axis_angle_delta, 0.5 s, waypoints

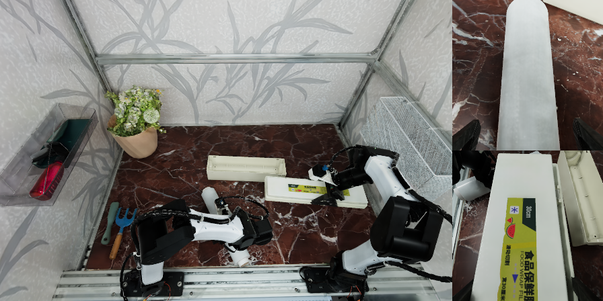R 254 -247 166, 7 71 -70, 99 -10 -1, 85. L 194 69 42, 60 29 -75, 43 -90 0, 94. Camera -142 66 880, 63 -1 -77, -2 -100 0

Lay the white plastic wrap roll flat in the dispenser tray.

right position: -0.1 0.0 0.0; rotation: 0.51 0.41 0.76 0.2; gripper: 7.3
left position: 0.2 0.0 -0.8; rotation: 0.72 0.08 0.69 0.6; gripper: 9.5
